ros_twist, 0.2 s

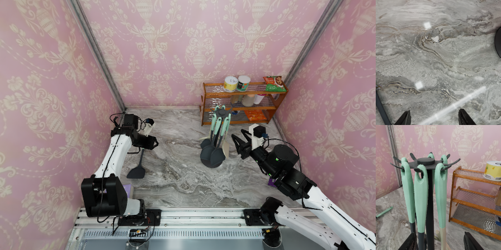R 248 -141 350, 87 49 -6, 49 -87 1, 49. L 322 259 168, 37 -36 -86, -38 -90 21, 50. Camera -125 67 877, 63 0 -78, 0 -100 -1

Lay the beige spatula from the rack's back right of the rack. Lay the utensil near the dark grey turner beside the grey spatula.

right_twist: {linear: {x: 0.012, y: -0.023, z: -0.028}, angular: {x: 0.03, y: -0.01, z: 0.21}}
right_gripper: {position: 0.050}
left_twist: {linear: {x: -0.031, y: -0.109, z: 0.066}, angular: {x: -0.23, y: -0.39, z: -0.24}}
left_gripper: {position: 0.050}
